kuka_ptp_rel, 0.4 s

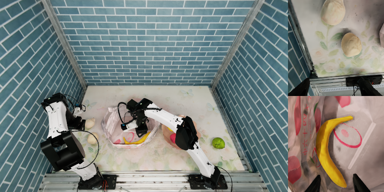R joints 52 136 128 -81 -13 -53, 257 83 85, -18 16 -97, 96 25 -13, 53. L joints 30 93 87 -85 0 36, 239 440 168, -2 -1 -100, -11 -99 1, 86. Camera -125 53 886, 65 0 -76, 0 -100 0

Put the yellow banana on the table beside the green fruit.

R: PTP_REL {A1 0.03, A2 0.24, A3 0.17, A4 0.31, A5 -0.20, A6 -0.04}
R: GRIP(51.7)
L: GRIP(85.4)
